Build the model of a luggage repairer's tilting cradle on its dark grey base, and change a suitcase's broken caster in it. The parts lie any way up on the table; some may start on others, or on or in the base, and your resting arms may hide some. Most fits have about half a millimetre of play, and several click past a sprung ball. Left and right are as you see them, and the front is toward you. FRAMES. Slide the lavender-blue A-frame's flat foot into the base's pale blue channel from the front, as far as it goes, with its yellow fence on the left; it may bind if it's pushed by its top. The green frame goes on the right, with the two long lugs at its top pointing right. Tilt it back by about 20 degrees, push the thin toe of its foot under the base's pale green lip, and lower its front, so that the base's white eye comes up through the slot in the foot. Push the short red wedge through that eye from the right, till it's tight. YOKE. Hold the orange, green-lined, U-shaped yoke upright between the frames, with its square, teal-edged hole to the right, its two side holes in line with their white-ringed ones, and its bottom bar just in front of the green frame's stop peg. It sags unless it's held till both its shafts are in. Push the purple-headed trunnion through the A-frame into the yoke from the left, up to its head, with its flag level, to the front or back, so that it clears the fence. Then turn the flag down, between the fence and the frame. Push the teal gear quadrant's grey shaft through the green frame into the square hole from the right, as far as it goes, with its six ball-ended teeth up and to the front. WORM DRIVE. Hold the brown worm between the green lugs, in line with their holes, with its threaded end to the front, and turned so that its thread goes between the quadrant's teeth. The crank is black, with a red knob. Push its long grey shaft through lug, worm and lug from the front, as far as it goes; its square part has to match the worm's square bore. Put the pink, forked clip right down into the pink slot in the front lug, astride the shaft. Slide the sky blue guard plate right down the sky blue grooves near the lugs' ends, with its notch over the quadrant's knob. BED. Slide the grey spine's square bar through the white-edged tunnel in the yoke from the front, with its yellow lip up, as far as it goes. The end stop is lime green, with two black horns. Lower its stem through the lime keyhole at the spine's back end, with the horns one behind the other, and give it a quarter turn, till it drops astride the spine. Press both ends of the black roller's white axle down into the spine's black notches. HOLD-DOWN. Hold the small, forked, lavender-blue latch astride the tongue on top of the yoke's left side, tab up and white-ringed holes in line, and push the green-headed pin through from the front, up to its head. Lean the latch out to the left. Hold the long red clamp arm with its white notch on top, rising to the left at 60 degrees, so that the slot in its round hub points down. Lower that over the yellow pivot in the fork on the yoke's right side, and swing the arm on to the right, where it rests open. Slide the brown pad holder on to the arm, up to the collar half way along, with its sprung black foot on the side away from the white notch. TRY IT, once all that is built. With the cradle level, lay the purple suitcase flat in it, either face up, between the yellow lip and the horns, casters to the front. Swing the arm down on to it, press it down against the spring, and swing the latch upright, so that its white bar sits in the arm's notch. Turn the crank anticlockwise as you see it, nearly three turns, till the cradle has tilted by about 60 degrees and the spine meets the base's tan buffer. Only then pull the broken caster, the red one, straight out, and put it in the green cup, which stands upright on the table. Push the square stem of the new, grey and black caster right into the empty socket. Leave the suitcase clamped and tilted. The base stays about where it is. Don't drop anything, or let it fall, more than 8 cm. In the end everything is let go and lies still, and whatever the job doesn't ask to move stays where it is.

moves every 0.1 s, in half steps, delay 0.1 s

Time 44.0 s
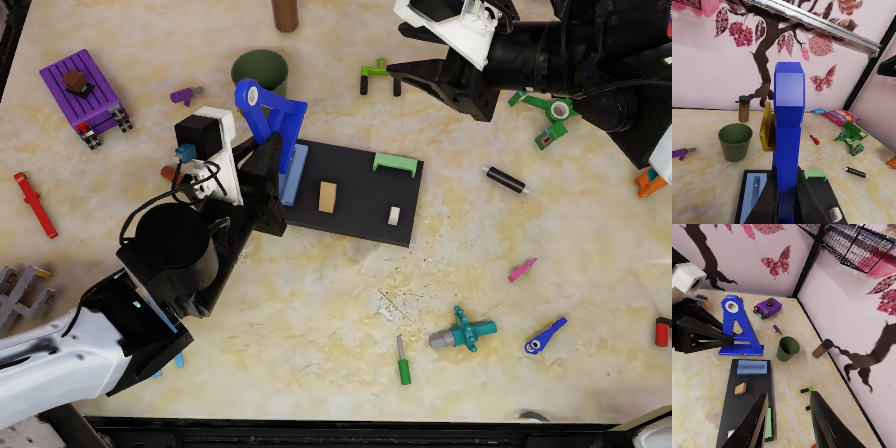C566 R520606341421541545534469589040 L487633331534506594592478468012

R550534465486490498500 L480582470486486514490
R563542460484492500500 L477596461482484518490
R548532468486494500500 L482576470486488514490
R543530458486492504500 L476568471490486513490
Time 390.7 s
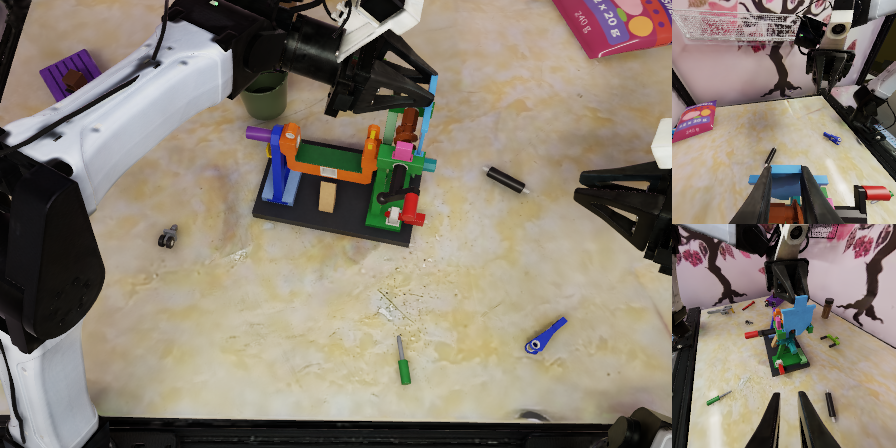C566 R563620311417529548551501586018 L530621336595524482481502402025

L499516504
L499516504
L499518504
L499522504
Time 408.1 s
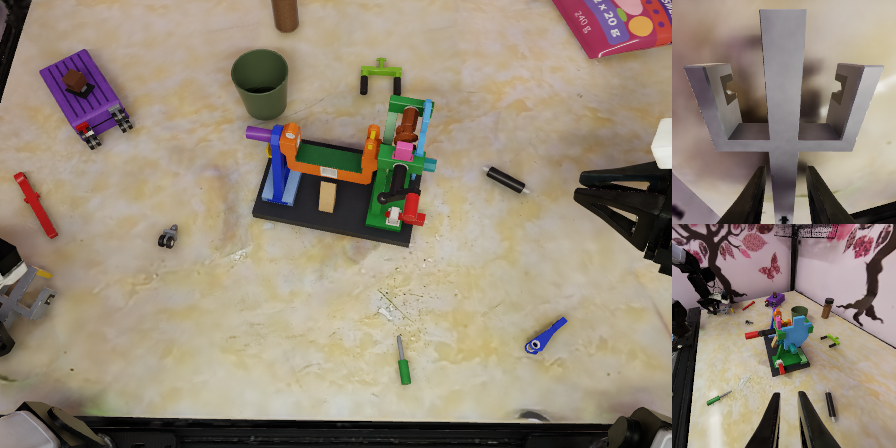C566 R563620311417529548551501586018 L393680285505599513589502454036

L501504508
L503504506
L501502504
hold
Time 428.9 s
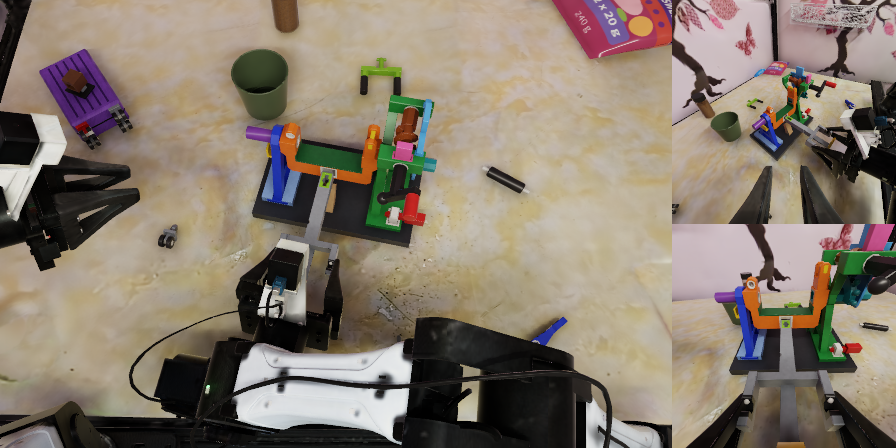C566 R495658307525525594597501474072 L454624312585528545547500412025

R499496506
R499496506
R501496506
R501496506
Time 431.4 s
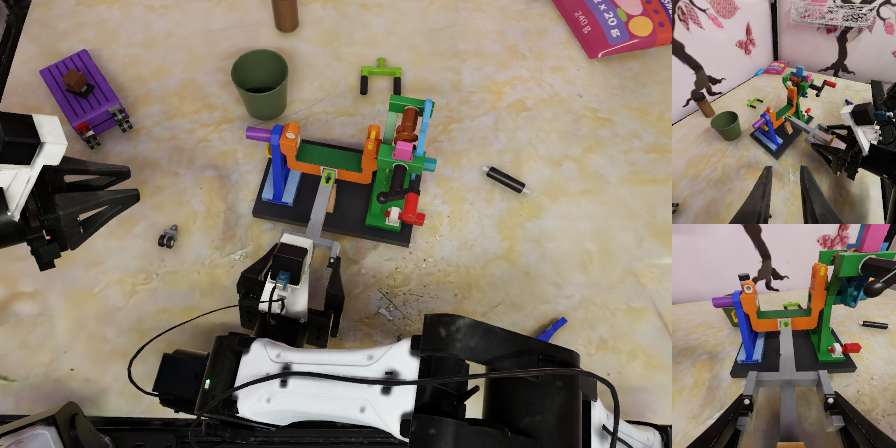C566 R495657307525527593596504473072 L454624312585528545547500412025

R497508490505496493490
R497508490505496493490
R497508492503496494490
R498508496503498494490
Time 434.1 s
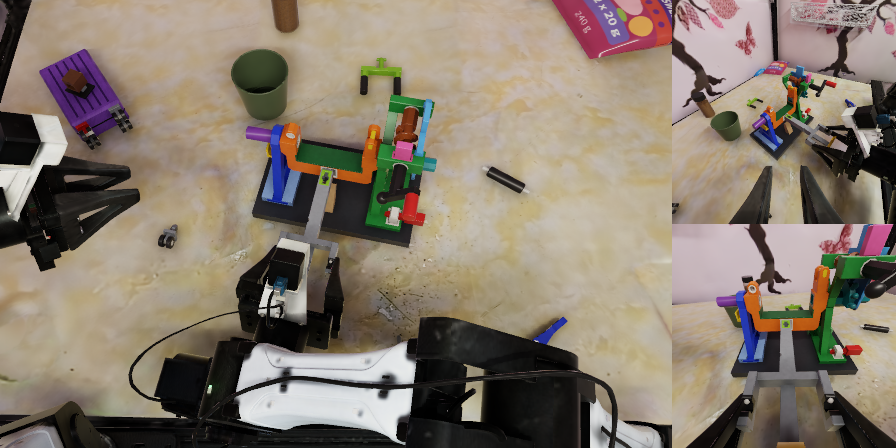C566 R495657307524524594597502475072 L454624312585528545547500412025

R502504500
R500504500
hold
hold
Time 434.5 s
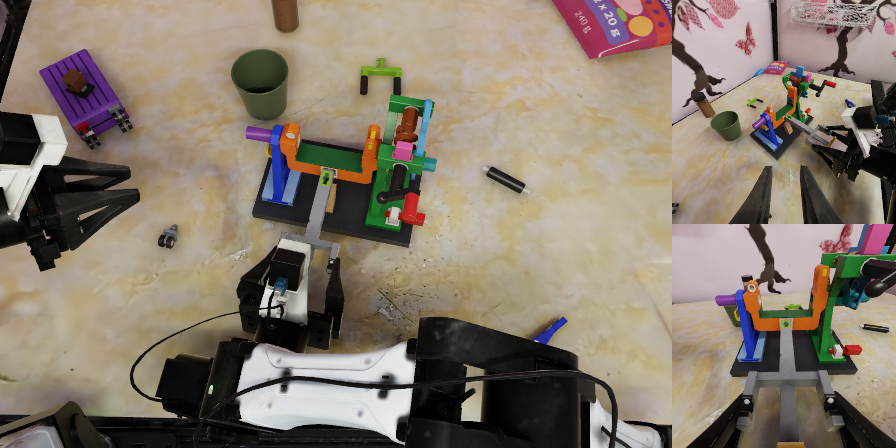C566 R495658307524524594597502475072 L454624312585528545547500412025

R500502500
R500504500
R500506500
R500506498
R502506500
R502504500
R500504498
R502504498
R502504500
R502504498
R502504500
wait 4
R498502502498498500490
R499502504
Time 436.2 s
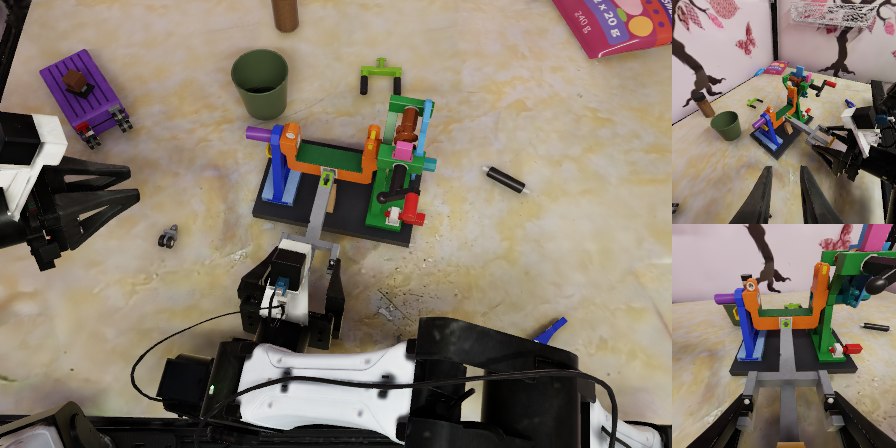C566 R495658307524525594597502475072 L454624312585528545547500412025

R499500506
R497492506
R497488506
R497488506
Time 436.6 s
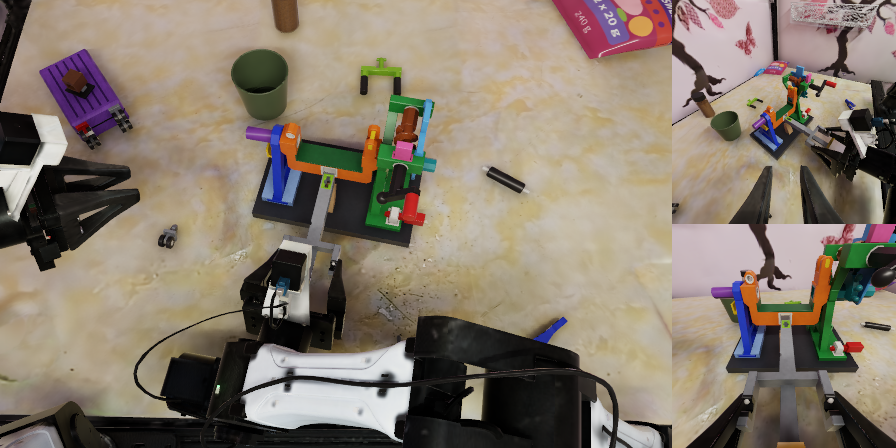C566 R496660307524525594597500475072 L454624312585528545547500412025

R497488508
R496488515
R497488521
R499488520
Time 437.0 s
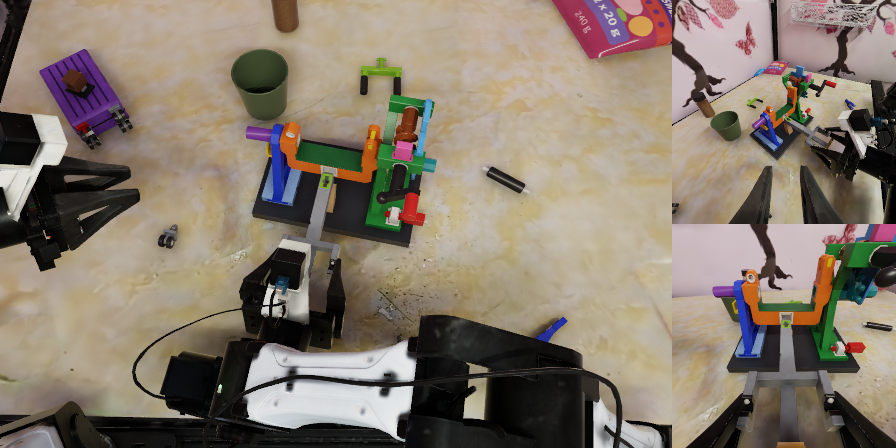C566 R495660308523526594597499476072 L454624312585528545547500412025

R499486524503500506490
R502486530503502506490
R500500500500500500490
R500500500
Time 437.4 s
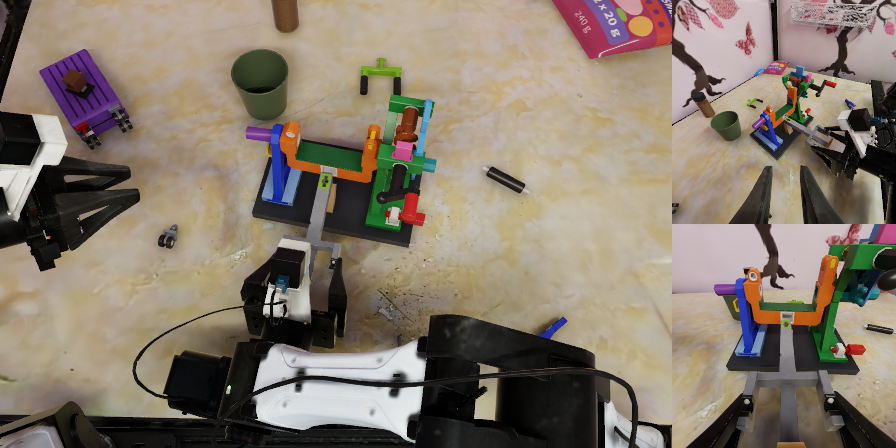C566 R496660308522526594598498478072 L454624312585528545547500412025

hold
hold
hold
R500500498500500498490
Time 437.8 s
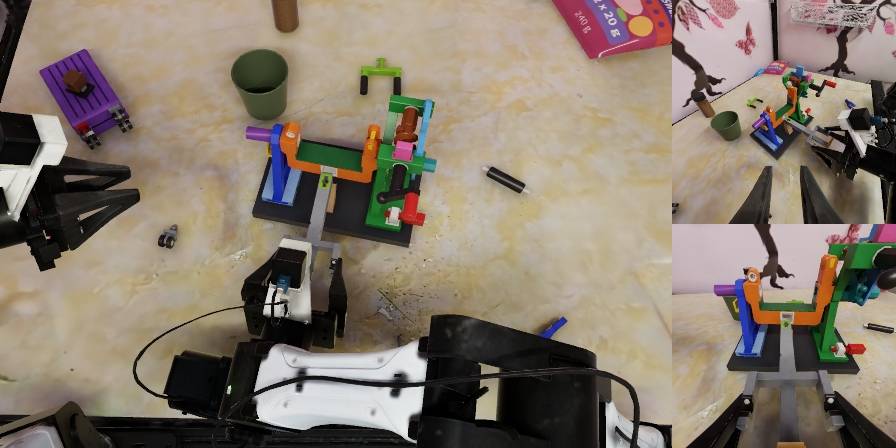C566 R496660307522526594598499478072 L454624312585528545547500412025

R499500492
R499498492
R497496490
R495494493502502502490
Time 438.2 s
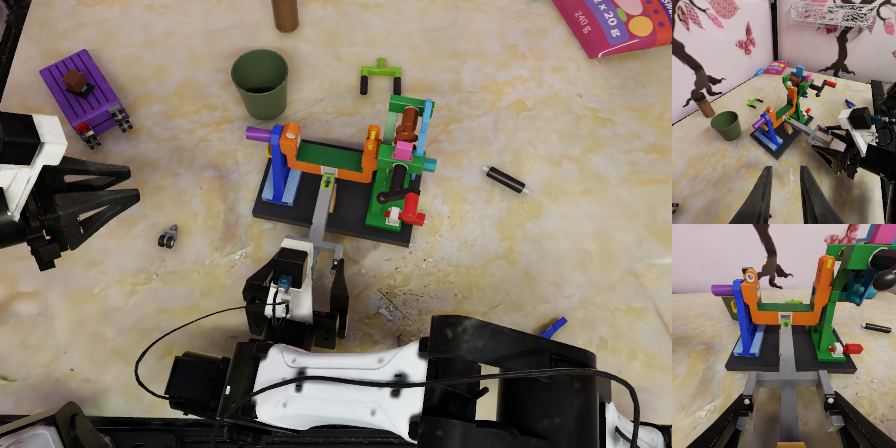C566 R496660307522527594597498477072 L454624312585528545547500412025

R493494493
R491494495
R493498495502502500490
R491498495502502500490
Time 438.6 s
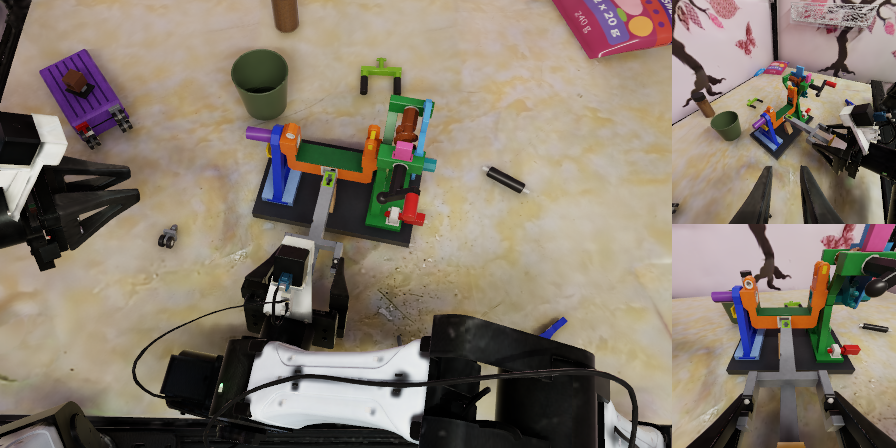C566 R496658307524527593597500475072 L454624312585528545547500412025

R489498495502502502490
R494502499
R499504504
R498506502
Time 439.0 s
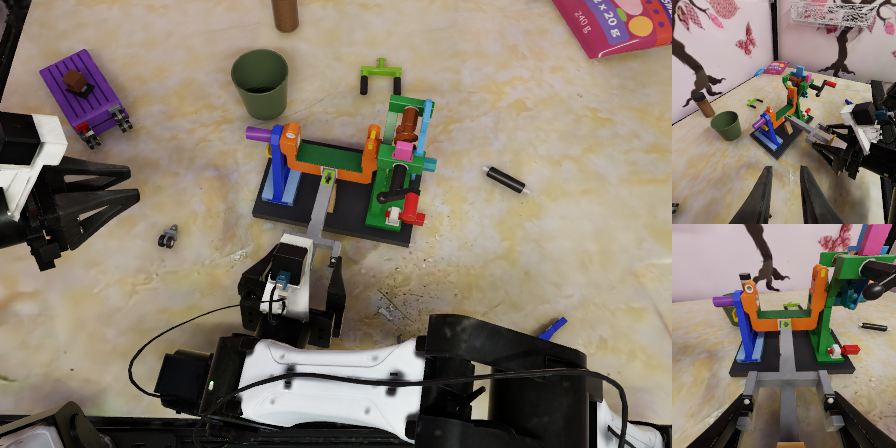C566 R496657307525527593597502474072 L454624312585528545547500412025

R496506501
R496506501
R498506500
R498506500
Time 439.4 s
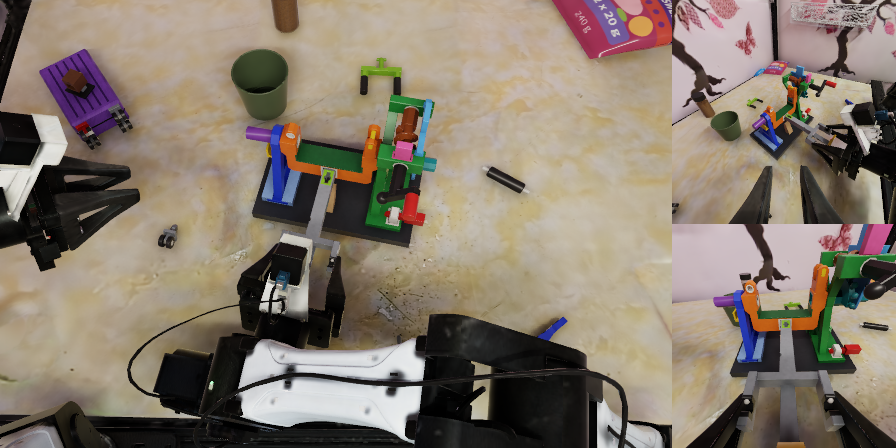C566 R495657307524527593597503474072 L454624312585528545547500412025

R498506500
R500506500
R500504500
hold
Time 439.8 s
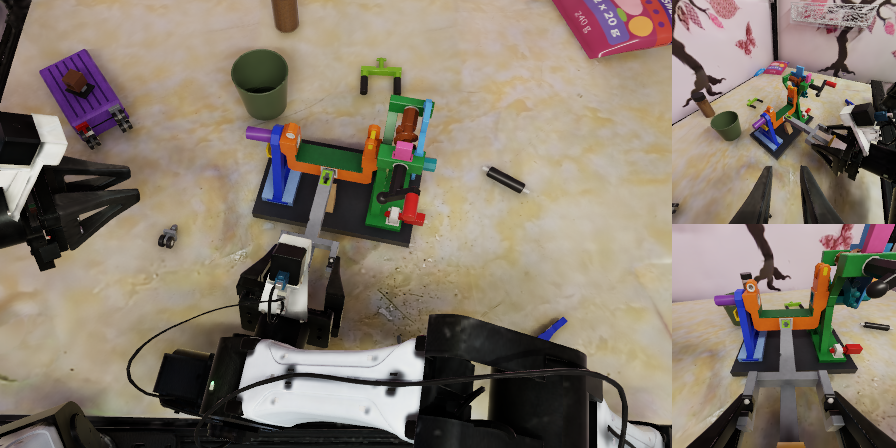C566 R495657307524527593597502474072 L454624312585528545547500412025

hold
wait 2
R500502502
hold
R501500504
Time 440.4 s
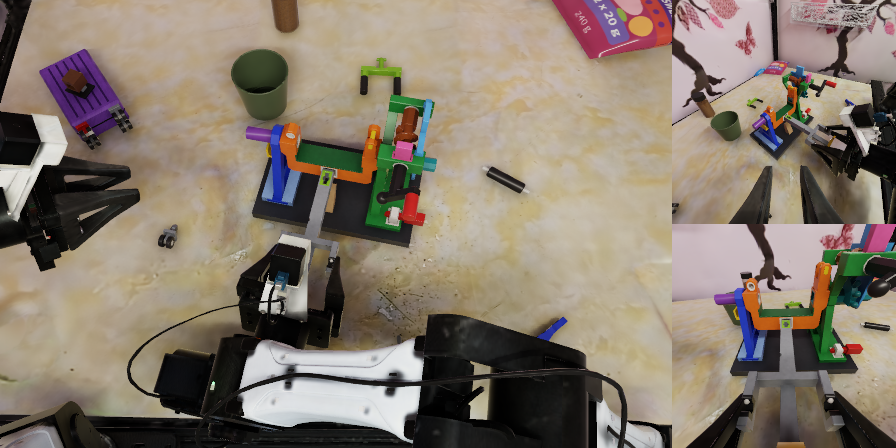C566 R495657307524527593597502475072 L454624312585528545547500412025

hold
R501498504
R501498506
R501498506
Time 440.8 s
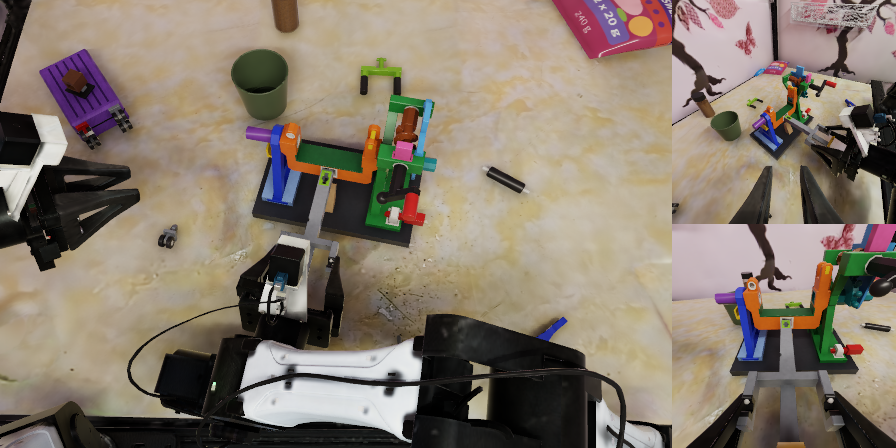C566 R495658308524526593597501475072 L454624312585528545547500412025

R501498506
R501496504
R501498504
R501496504
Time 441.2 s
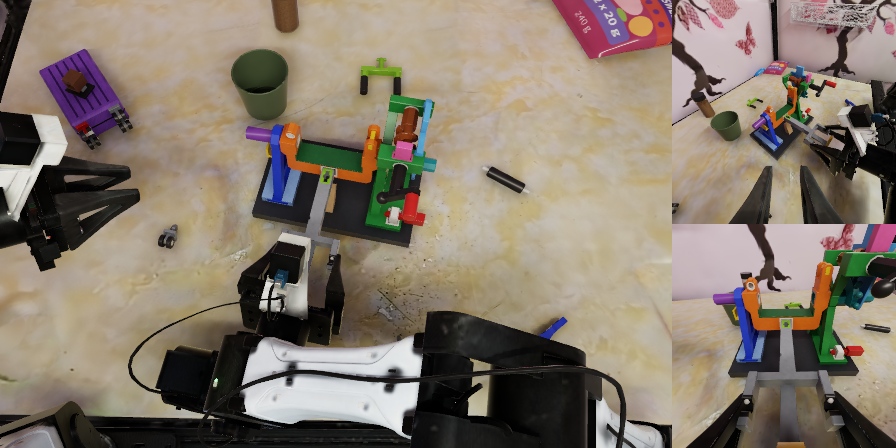C566 R495658308524526594597501475072 L454624312585528545547500412025

R501496504
R499496504
R501496506
R501496506
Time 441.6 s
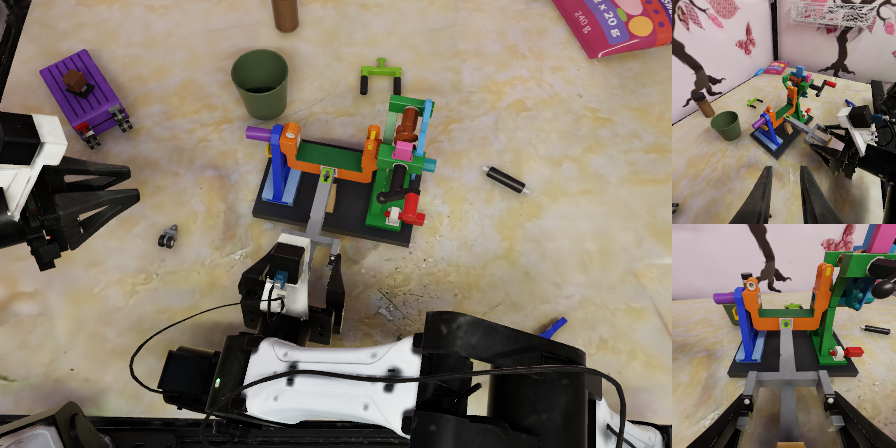C566 R495658308524525594597500475072 L454624312585528545547500412025

R501496506
R499494504
R500500500500500500490
hold
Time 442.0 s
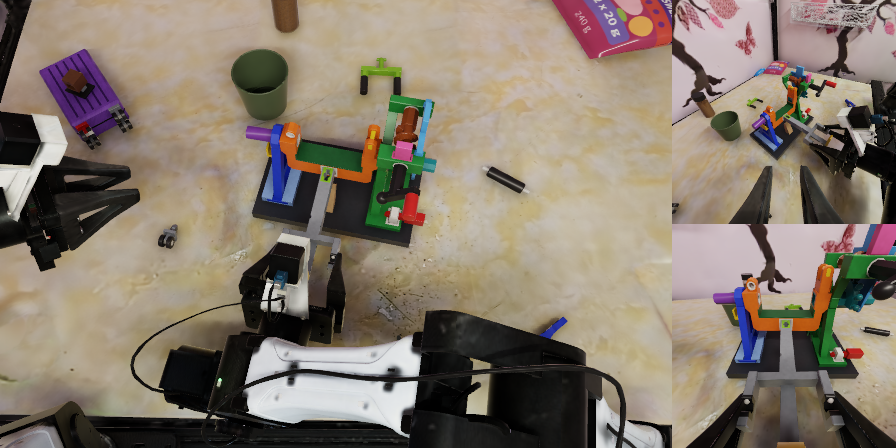C566 R496658309524524594597499475072 L454624312585528545547500412025

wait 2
R499498504
R499498506501500504490
R499498510
R499496510
R497494510497500506490
R499492510497502506490
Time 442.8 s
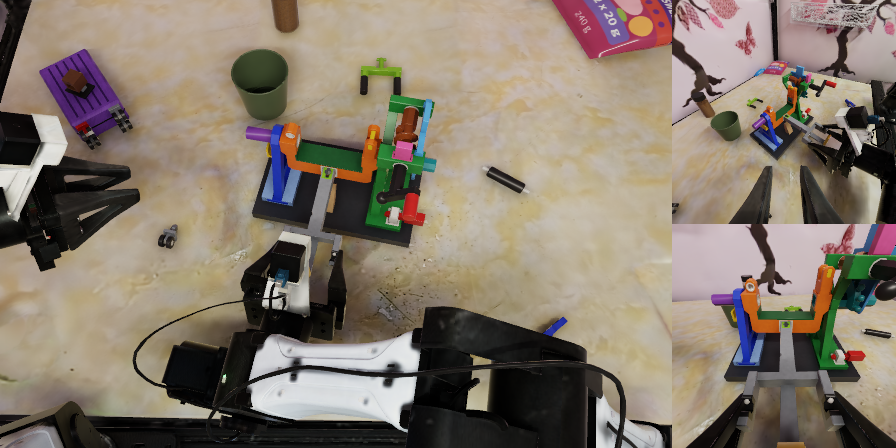C566 R496659310524522594597499476072 L454624312585528545547500412025

R500492512495502507490
R502490514495502507490
R500490516495502509490
R501490520495502509490
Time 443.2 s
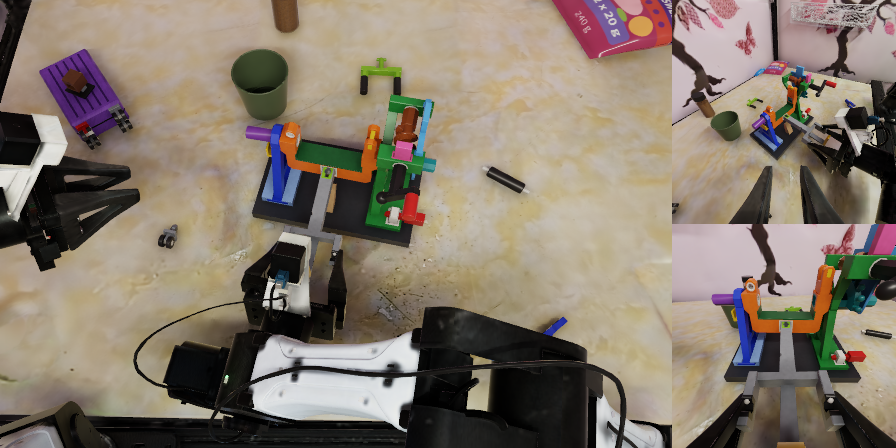C566 R496659310524522595597499476072 L454624312585528545547500412025

R501488526495502509490
R500500500500500500490
hold
hold
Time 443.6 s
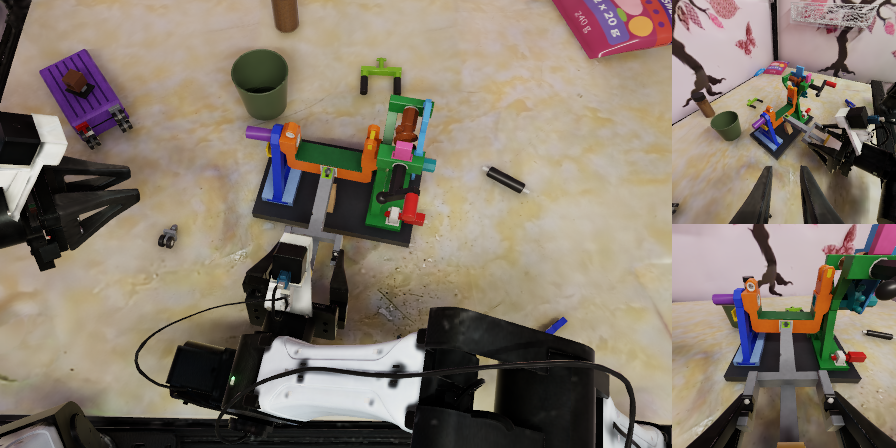C566 R496659310523522595597499477072 L454624312585528545547500412025

hold
R500498502496502501490
R500498500494502503490
R500496500492502503490
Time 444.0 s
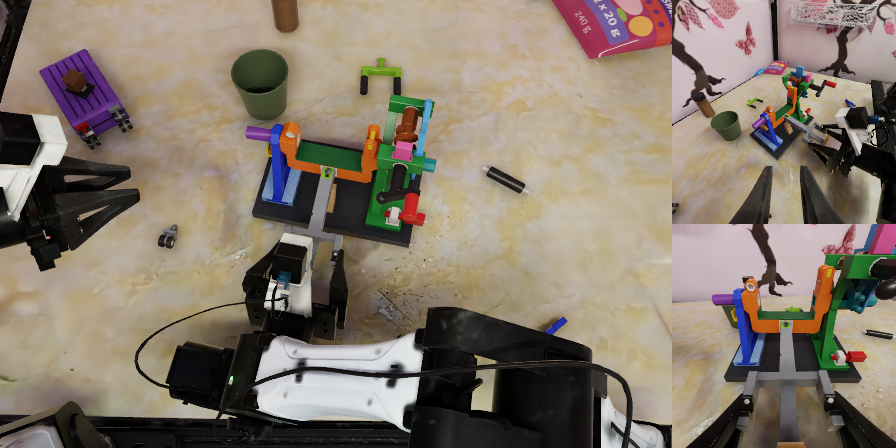C566 R496659310523522595597499476072 L454624312585528545547500412025

R500494500491502505490
R498492502493504507490
R496490502493504507490
R496492501493502507490
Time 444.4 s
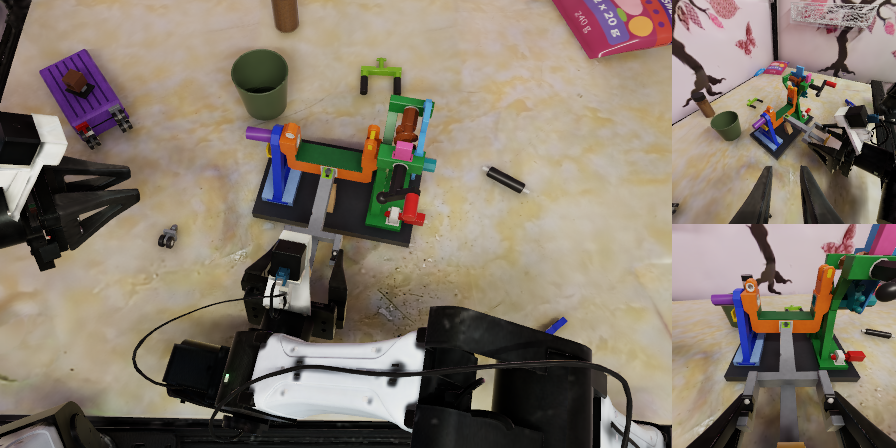C566 R496658310524524594597499475072 L454624312585528545547500412025

R498496498495500505490
R498496496
R498498496
R498496496
R498496496
R498498496
R498498496
R498498496
R498498496
R499498496
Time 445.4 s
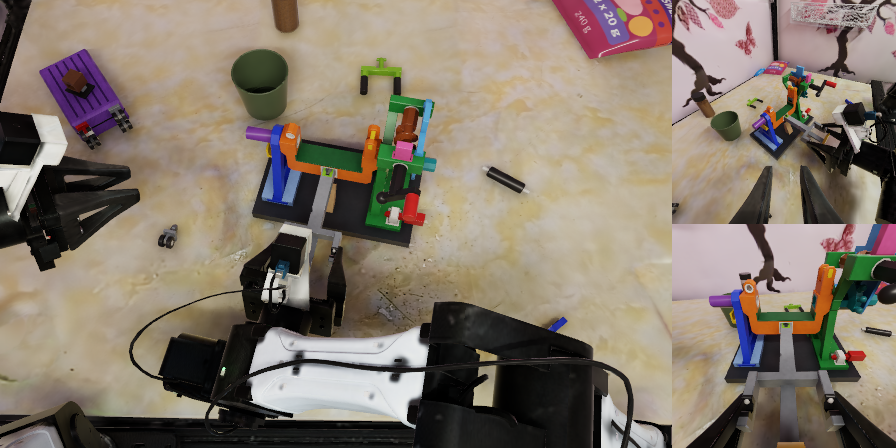C566 R496658311525526593597500474072 L454624312585528545547500412025

hold
hold
hold
hold
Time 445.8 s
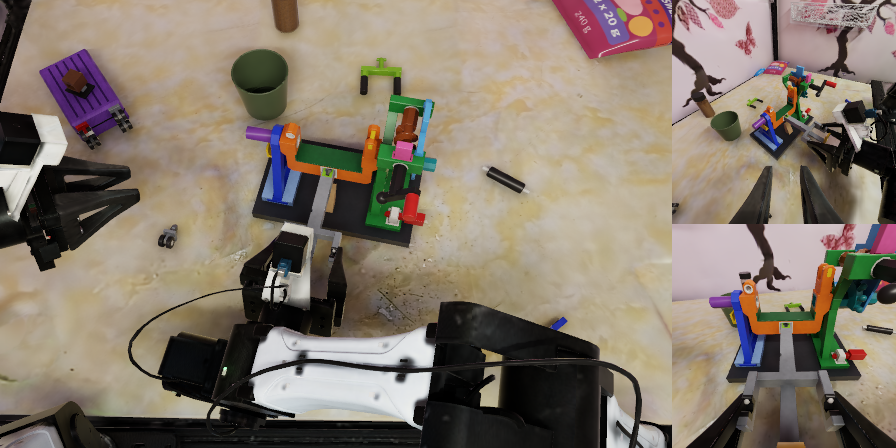C566 R496657311524527593597501475072 L454624312585528545547500412025

hold
R500500502
R501500506
R501500508
R501498508
R501498510
R502498512
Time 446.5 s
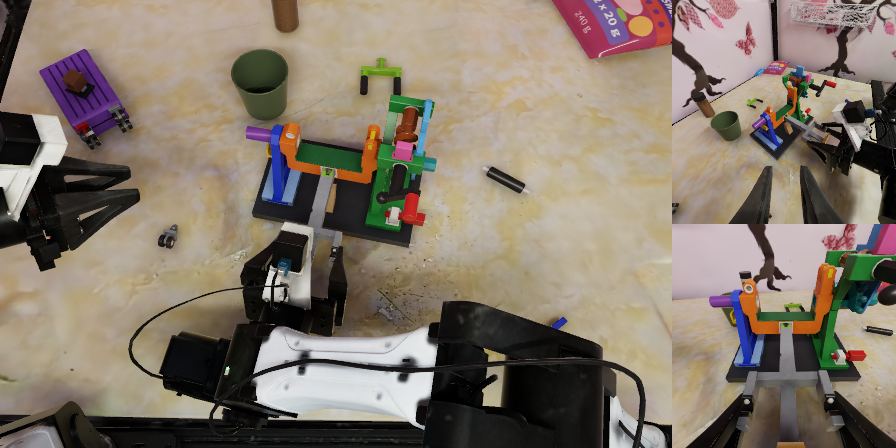C566 R496657311524527593597500475072 L454624312585528545547500412025

R502496514
R502498514
R502498514
R504498514
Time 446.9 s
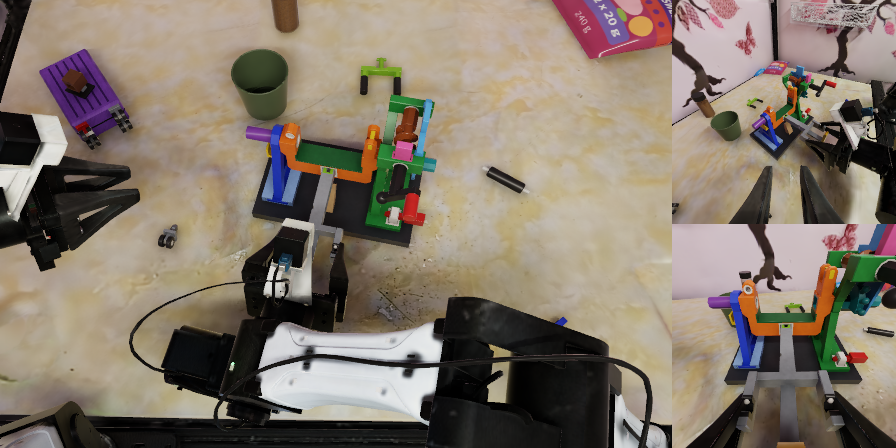C566 R496657312524527593597500475072 L454624312585528545547500412025

R504498514
R504498514
R502498516
R502498518500502502490
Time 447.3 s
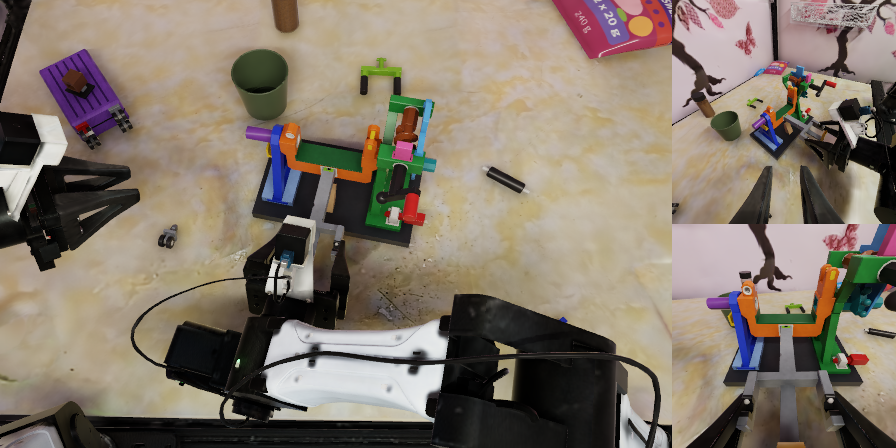C566 R497657313523528593597500476072 L454624312585528545547500412025

R503498522
R503498524
R503498526
R504498532
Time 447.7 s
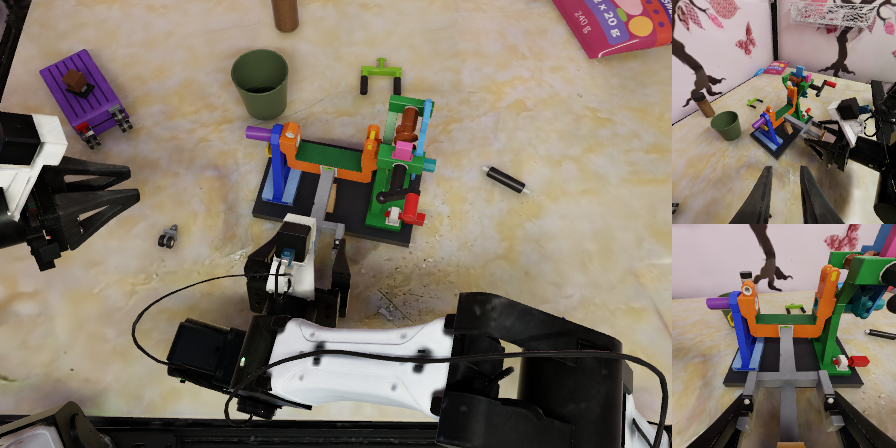C566 R497657313523528593597500476072 L454624312585528545547500412025

R500500500500500500490
hold
hold
hold
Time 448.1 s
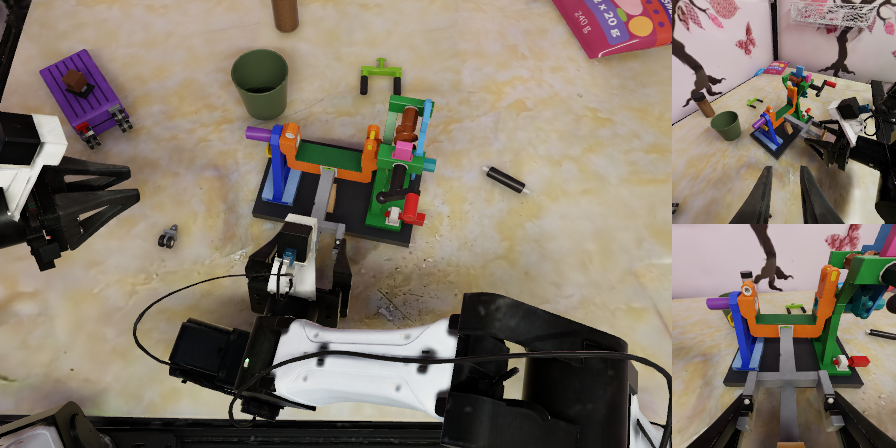C566 R497657313522528593597500477072 L454624312585528545547500412025

hold
R501498506502504502490
R503498510506506501490
R504496512506506501490
R504498516510508501490
R506498517510506499490
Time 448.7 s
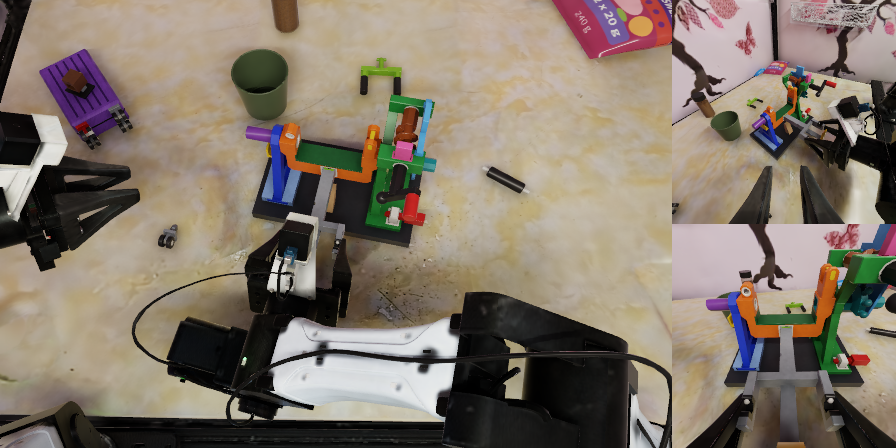C566 R497657313523529593597501476072 L454624312585528545547500412025

R507498519510506497490
R509498521510506497490
R511498525512506496490
R511498525510506497490
R512498527510506497490
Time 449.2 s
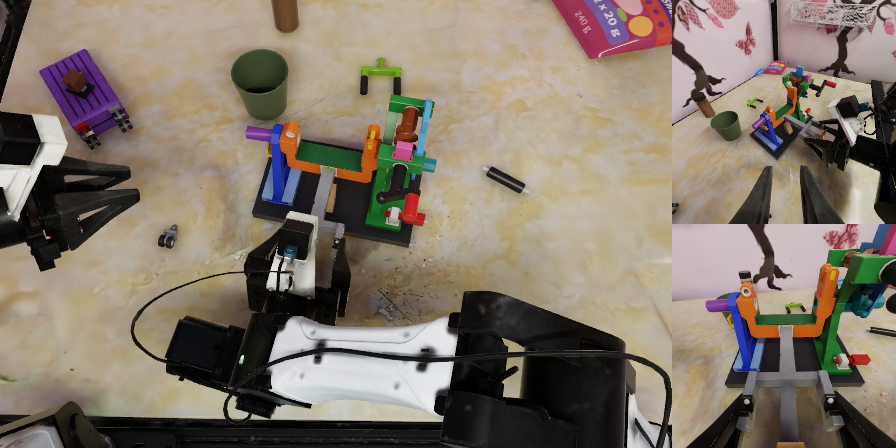C566 R497657313523529593597502475072 L454624312585528545547500412025

R512498527510506497490
R510498527510506497490
R510500527510506497490
R510500527510504497490
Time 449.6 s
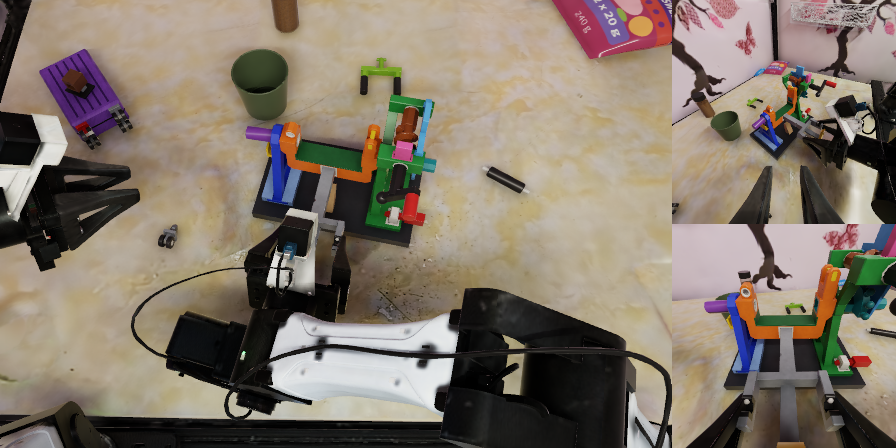C566 R497657314523529593597501475072 L454624312585528545547500412025

R510500529510504499490
R508500529508504499490
R508498529508504499490
R507498525506504499490
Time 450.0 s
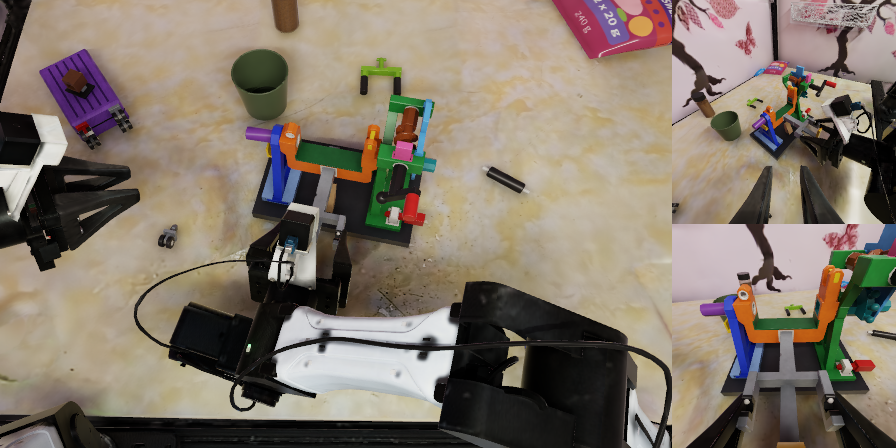C566 R497657316524528593597501475072 L454624312585528545547500412025

R507496525506502499490
R509496525506502499490
R509496525506502499490
R509494525
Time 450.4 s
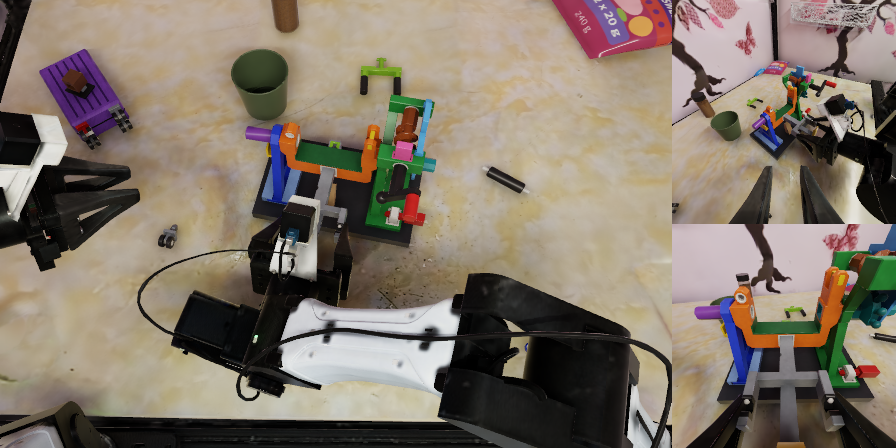C566 R498657319524527593597501475072 L454624312585528545547500412025

R509494525
R509494525
R509494525
R510494527
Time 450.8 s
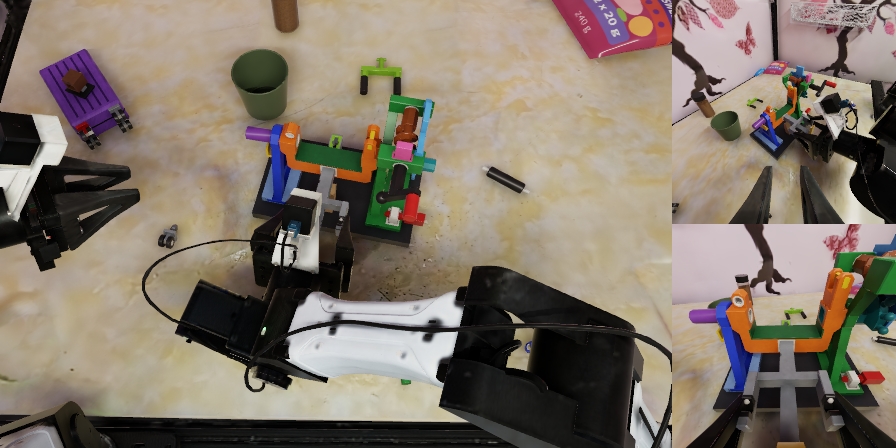C566 R498658321524527593597501475072 L454624312585528545547500412025

R509494525
R509492525
R509492525
R509492525
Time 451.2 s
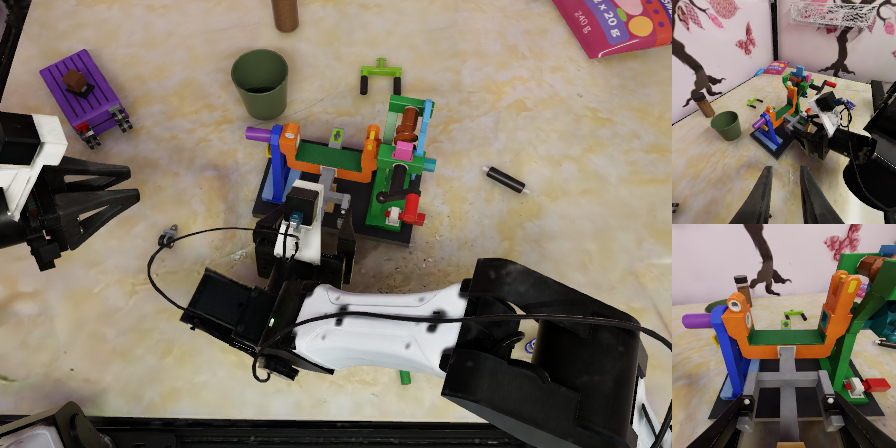C566 R499658324525526593597500474072 L454624312585528545547500412025

R509492525
R509494525
R509494525
R509492525
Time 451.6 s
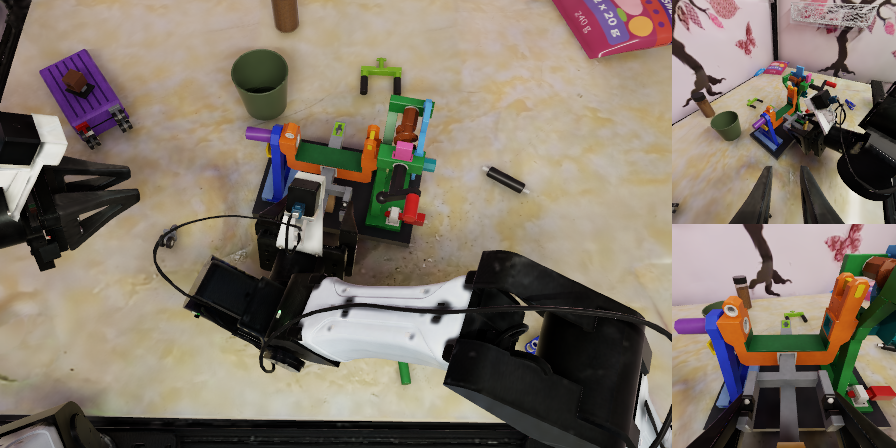C566 R499658326525526593597500474072 L454624312585528545547500412025

R509492525
R511492525
R511492525
R511492523502504504490
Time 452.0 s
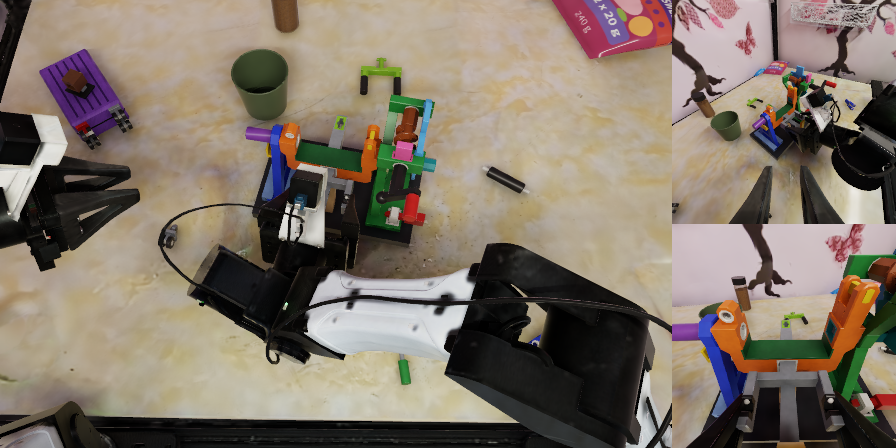C566 R500658329525526593597500475072 L454624312585528545547500412025

R513492523504504503490
R513492521504504503490
R515492522504506503490
R515490520504506503490
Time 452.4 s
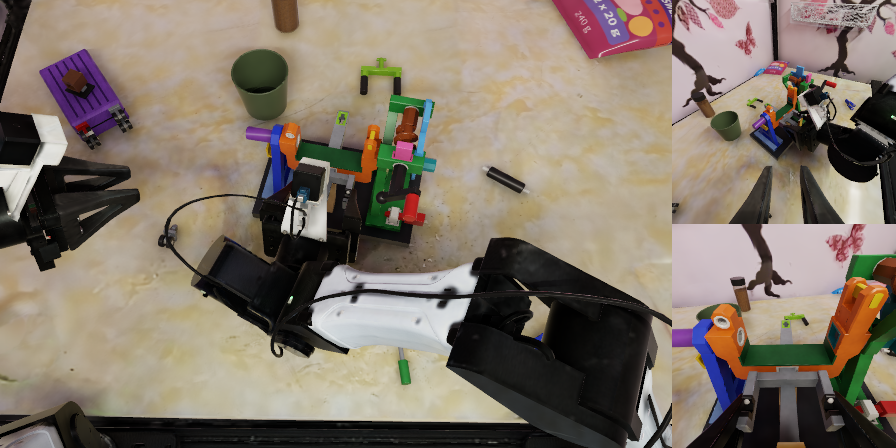C566 R501658331525527593597500474072 L454624312585528545547500412025

R515490520504506501490
R517490520506506501490
R517490520506506501490
R516492518506506503490
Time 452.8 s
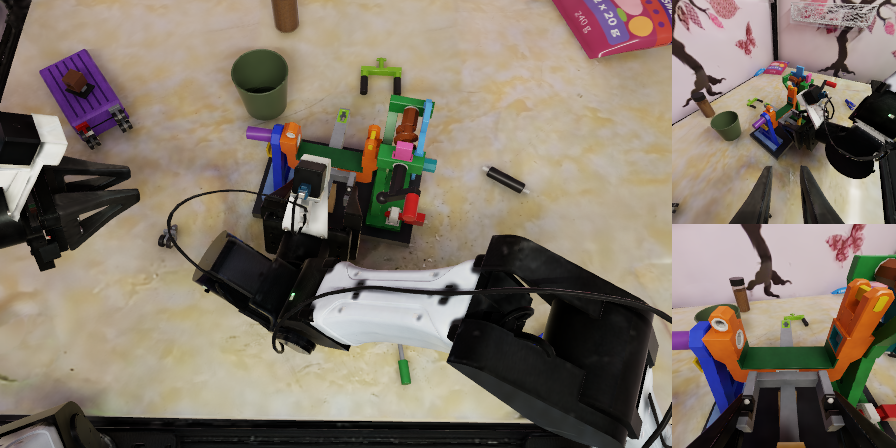C566 R501658331525527593597500474072 L454624312585528545547500412025

R516492518504506503490
R516490518504506503490
R516490518504506503490
R516490518504506503490
R516490518504506503490
R516490518504506503490
R510494513504504503490
R503498506502502504490
R501498504
R498500500502500502490
R498500500502500502514
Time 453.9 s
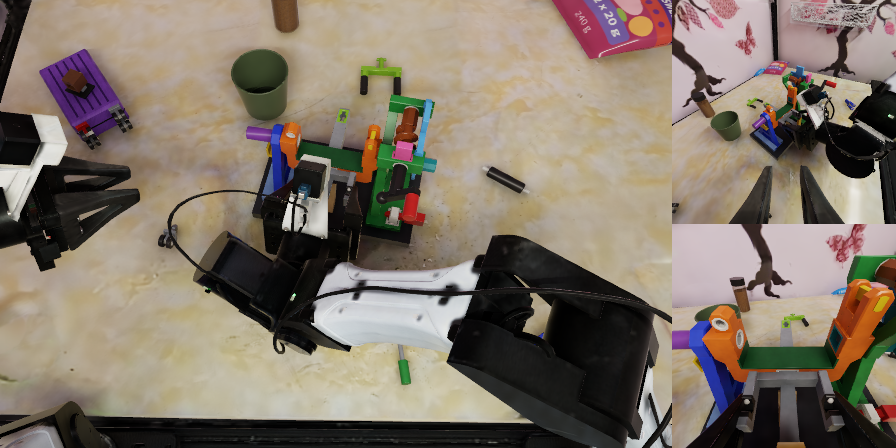C566 R501658331525527593597500475072 L454624312585528545547500412025

R498500502502500502510
R498500502502500502509
hold
hold
